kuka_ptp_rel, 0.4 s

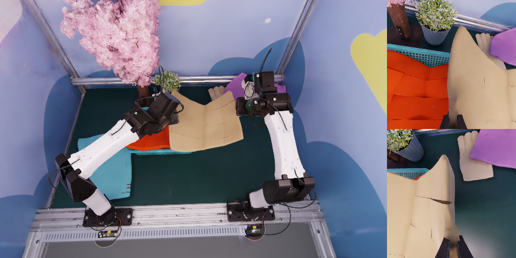R joints 4 80 99 -72 -12 7, 331 -249 314, 55 24 -80, 8 -97 -24, 9. L joints -49 93 98 -53 -26 -47, 333 32 291, 72 -16 -67, 2 -97 26, 9. Camera -189 -40 984, 54 -3 -84, -4 -100 1

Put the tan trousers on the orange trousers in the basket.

R: PTP_REL {A1 17.56, A2 10.08, A3 7.61, A4 3.67, A5 10.93, A6 12.72}
R: GRIP(0.0)
L: PTP_REL {A1 16.48, A2 -9.00, A3 -10.05, A4 4.27, A5 10.20, A6 12.83}
L: GRIP(0.0)
